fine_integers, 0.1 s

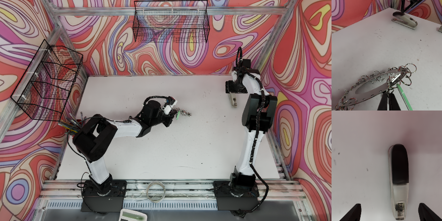R 525 -373 95, 38 -3 -92, -2 -100 2, 70. L 357 -26 126, 57 -70 -42, -77 -64 2, 2. Camera -184 -1 937, 56 2 -83, 1 -100 -2
52459,-37293,9514,30577,-317,6093,6952,35661,-2623,12573,20992,-9715,13225,172

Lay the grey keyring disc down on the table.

52513,-37195,9689,30578,-303,6180,7041,34008,-79,13344,20904,-9763,13463,0
